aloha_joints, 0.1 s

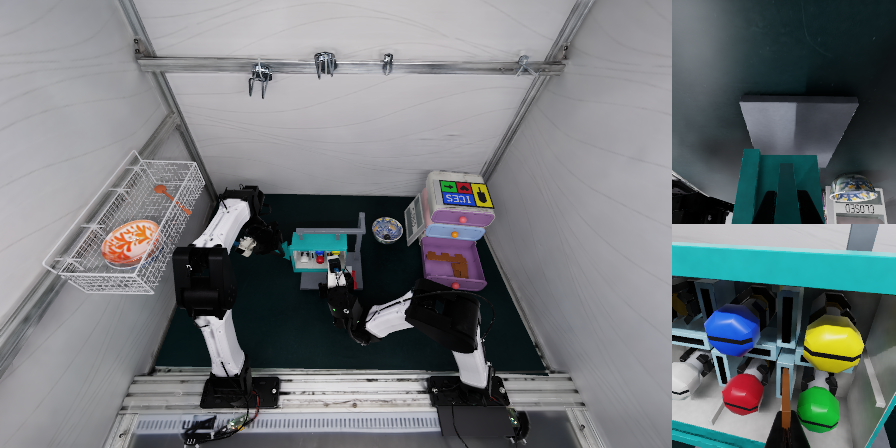R joints 65 118 53 55 53 7, 321 67 131, 97 20 -11, 21 -98 2, 3. L joints -2 111 97 -76 24 -92, 364 226 145, -1 -42 -91, 100 0 -1, 10. Camera -125 64 865, 64 -2 -76, -1 -100 1
[-0.040, 1.930, 1.694, -1.330, 0.427, -1.598, 0.11, 1.137, 2.058, 0.920, 0.965, 0.921, 0.115, 0.04]

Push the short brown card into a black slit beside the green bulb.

[-0.040, 1.930, 1.694, -1.330, 0.427, -1.598, 0.00, 1.120, 2.053, 0.922, 0.997, 0.902, 0.131, 0.00]
